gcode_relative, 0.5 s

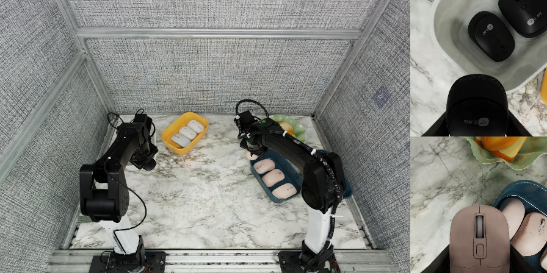R 415 -153 134, 39 -23 -89, -54 -84 -3, 58. L 361 317 114, 15 11 -98, 82 -57 6, 59. Camera -130 69 881, 63 -1 -77, 0 -100 1

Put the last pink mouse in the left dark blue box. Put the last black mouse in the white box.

T1 G91 G1 X-49.5 Y-45.9 Z0.7 A0.9 B-1.7 C-12.1 S36.0
T2 G91 G1 X42.9 Y19.8 Z1.1 A-0.8 B-1.1 C16.4 S41.1
